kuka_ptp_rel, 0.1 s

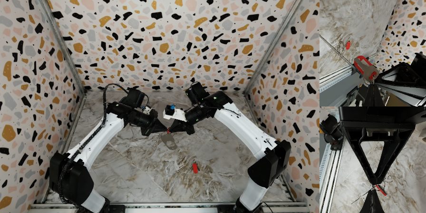R joints 33 103 105 -70 -40 -48, 276 4 250, -11 69 -71, 99 4 -11, 2. L joints -25 90 83 -52 49 -59, 280 36 254, 0 -83 -55, 33 -52 78, 2. Camera -115 75 875, 64 -2 -77, -1 -100 2

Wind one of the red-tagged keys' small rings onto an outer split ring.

R: PTP_REL {A1 -0.08, A2 -0.01, A3 0.02, A4 -0.02, A5 -0.03, A6 -0.03}
R: GRIP(0.0)
L: PTP_REL {A1 0.22, A2 -0.06, A3 -0.41, A4 -0.11, A5 0.07, A6 0.14}
L: GRIP(0.0)
